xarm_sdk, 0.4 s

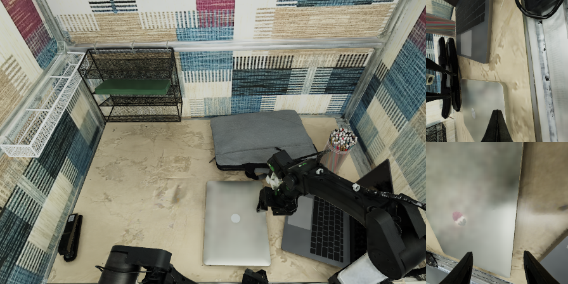R 243 -123 76, -1 34 -94, -6 -94 -33, 56. L 59 -85 52, 67 -46 -58, -60 12 -79, 0. Camera -124 40 876, 64 1 -77, -1 -100 -3
right.set_servo_cartesian([243.3, -122.9, 76.4, -160.4, 1.8, -2.7])
right.set_gripper_position(518)
left.set_servo_cartesian([58.6, -85.1, 52.4, -126.3, -11.4, -115.9])
left.set_gripper_position(0)

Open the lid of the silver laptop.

right.set_servo_cartesian([246.1, -125.3, 38.2, -158.4, 1.0, -2.1])
right.set_gripper_position(521)
left.set_servo_cartesian([58.6, -85.1, 52.5, -126.4, -11.5, -115.8])
